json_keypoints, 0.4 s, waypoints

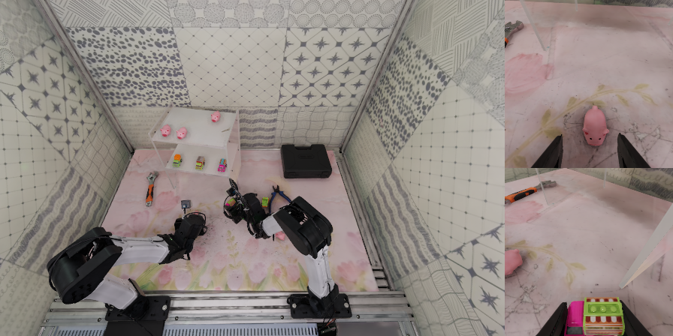R 377 14 49, 63 62 -46, 70 -71 0, 47. L 308 166 62, 83 10 -54, 11 -99 -1, 52. Camera -119 -69 903, 63 -1 -77, -1 -100 1
{"right": {"points": [301.7, -60.9, 104.1, 353.9, 37.8, 48.8, 401.0, -9.7, 48.8]}, "left": {"points": [208.0, 153.9, 127.3, 311.8, 129.6, 61.4, 304.1, 201.6, 62.4]}}

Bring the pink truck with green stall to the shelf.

{"right": {"points": [303.0, -56.9, 90.6, 362.7, 38.1, 39.6, 401.6, -3.1, 39.9]}, "left": {"points": [218.7, 148.6, 124.4, 324.7, 123.2, 63.0, 317.1, 193.9, 61.8]}}
